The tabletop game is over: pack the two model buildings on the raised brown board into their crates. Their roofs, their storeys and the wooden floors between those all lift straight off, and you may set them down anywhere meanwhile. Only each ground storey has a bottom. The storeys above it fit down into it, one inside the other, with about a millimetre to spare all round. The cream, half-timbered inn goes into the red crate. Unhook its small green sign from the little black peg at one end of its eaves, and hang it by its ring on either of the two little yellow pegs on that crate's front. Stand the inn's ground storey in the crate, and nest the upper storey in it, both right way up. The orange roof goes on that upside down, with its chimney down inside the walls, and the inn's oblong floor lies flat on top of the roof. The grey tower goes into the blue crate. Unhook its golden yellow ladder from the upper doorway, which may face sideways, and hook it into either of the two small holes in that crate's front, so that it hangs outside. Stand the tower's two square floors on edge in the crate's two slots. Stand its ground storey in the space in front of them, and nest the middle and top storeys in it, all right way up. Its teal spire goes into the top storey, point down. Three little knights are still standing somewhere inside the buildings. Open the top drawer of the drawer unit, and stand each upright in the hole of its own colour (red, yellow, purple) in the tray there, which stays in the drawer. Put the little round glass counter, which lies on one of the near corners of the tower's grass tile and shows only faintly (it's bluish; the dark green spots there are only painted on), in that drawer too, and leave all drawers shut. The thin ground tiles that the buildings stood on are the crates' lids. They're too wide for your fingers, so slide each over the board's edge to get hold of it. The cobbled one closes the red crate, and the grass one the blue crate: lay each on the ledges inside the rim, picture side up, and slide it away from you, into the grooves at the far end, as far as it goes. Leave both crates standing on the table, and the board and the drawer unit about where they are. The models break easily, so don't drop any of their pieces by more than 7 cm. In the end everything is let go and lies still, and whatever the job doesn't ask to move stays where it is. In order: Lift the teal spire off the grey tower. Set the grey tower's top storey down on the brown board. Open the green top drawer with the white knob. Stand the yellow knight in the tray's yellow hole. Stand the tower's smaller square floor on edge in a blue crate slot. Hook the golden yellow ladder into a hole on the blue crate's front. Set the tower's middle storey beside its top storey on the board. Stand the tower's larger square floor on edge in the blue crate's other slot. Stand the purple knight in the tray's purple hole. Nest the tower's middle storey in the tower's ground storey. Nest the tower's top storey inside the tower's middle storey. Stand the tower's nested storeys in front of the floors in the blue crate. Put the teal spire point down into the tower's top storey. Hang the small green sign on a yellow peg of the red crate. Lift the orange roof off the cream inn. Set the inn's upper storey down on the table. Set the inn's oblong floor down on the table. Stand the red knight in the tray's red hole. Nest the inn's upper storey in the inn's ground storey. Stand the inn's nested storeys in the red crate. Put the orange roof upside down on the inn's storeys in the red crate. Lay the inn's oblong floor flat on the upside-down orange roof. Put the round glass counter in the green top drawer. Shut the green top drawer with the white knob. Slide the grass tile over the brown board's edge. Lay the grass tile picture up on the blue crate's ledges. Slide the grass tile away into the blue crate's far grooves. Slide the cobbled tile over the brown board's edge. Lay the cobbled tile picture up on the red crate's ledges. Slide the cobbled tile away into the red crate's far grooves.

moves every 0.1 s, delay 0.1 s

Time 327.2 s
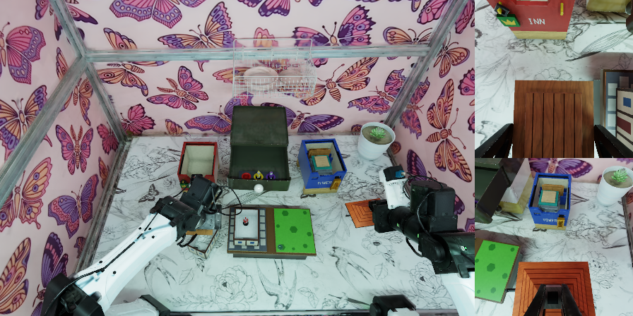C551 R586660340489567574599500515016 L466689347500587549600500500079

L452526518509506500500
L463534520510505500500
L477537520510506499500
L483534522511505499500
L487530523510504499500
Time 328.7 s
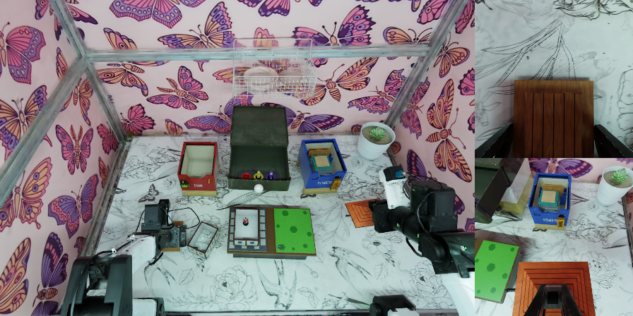C551 R586660340489567574599500515016 L438725348498587549600501502080

L502499505
L502499505
L502499504
L502500504502500500514
L502499504502500500513
L502499504502501500510
L502498503
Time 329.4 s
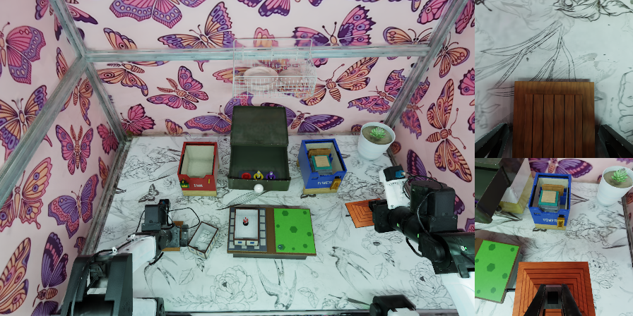C551 R586660340489567574599500515016 L438726349498587549600500502091

L502498502
L501498502
L501490493497500500500
L501480484493500500500
L504467485494503500500
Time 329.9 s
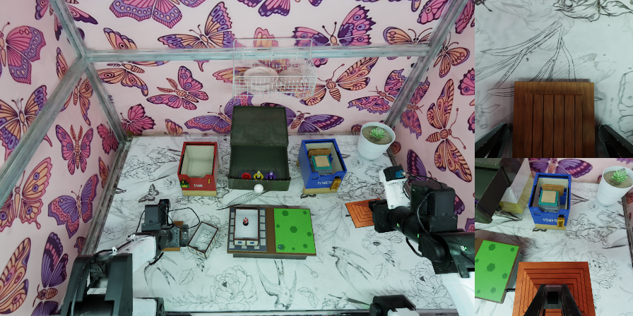C551 R586660340489567574599500515016 L438725348498587549600500502092

L508457491497505499500
L518460491498513499500
L527467488497521500500
L539469485496531500500
L547467484496537500500
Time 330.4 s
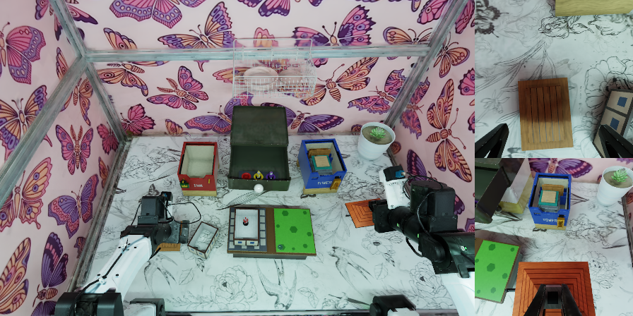C551 R586660340489567574599500515016 L443711347504587549599501490092

L555461484498543499460
L560458483499547499460
L562459482499550499460
L562462481499550499474
L561468480498550500483
